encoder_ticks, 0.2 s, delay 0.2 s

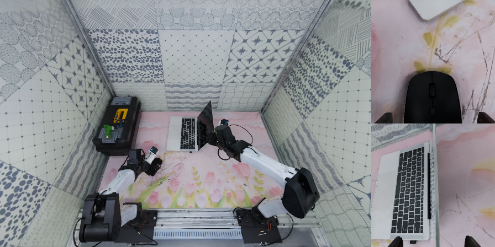R joints 33 85 62 -18 14 40, 379 -101 180, 74 20 -65, -7 -93 -37, 59. L joints 0 69 27 -14 22 30, 277 246 45, 51 -38 -78, -58 -81 1, 77. Camera -105 61 907, 63 -1 -78, -1 -100 0
2423,3012,2754,1839,2212,2504,59,2050,2836,2350,1892,2295,2392,77

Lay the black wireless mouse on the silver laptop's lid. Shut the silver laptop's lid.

2414,3051,2770,1874,2197,2499,60,2032,2879,2325,1974,2273,2368,77
